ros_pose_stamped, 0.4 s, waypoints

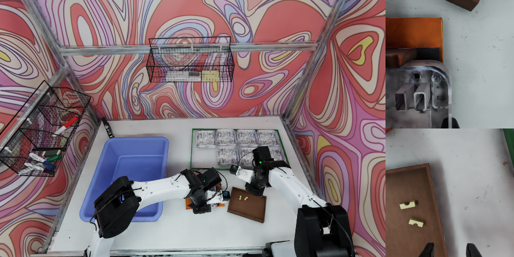R 275 -277 72, 23 7 -97, 86 -49 17, 27. L 206 -76 33, 1 -22 -98, -100 -6 1, 2. Camera -100 -44 873, 66 1 -75, -1 -100 -3
right_pose: {position: {x: 0.2752, y: -0.2773, z: 0.0717}, orientation: {x: 0.855, y: 0.504, z: 0.119, w: 0.028}}
right_gripper: {position: 0.0271}
left_pose: {position: {x: 0.2062, y: -0.0759, z: 0.0330}, orientation: {x: 0.723, y: -0.682, z: 0.079, w: 0.079}}
left_gripper: {position: 0.0020}

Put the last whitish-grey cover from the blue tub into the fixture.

right_pose: {position: {x: 0.2748, y: -0.2771, z: 0.0717}, orientation: {x: 0.853, y: 0.508, z: 0.117, w: 0.031}}
right_gripper: {position: 0.0279}
left_pose: {position: {x: 0.2063, y: -0.0754, z: 0.0401}, orientation: {x: 0.719, y: -0.684, z: 0.087, w: 0.084}}
left_gripper: {position: 0.0000}
